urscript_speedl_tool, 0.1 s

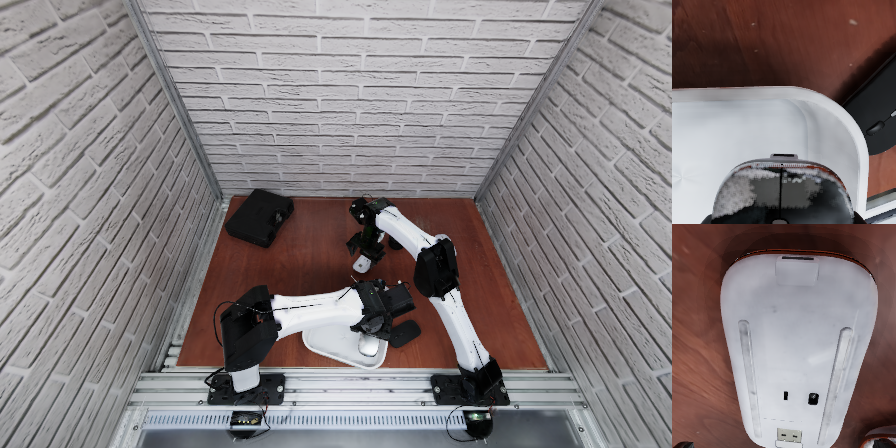R 113 832 510, -12 98 -13, 79 2 -61, 79. L 120 780 255, 16 98 15, 95 -11 -30, 56. Camera 882, 2 78 63, 100 -2 0

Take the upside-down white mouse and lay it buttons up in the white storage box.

speedl(in_tool([-0.002, 0.002, -0.005, 0.00, 0.00, 0.00]), a=5) # right
rq_move(35) # right
speedl(in_tool([0.000, 0.000, 0.000, 0.00, 0.00, 0.00]), a=5) # left
rq_move(144) # left
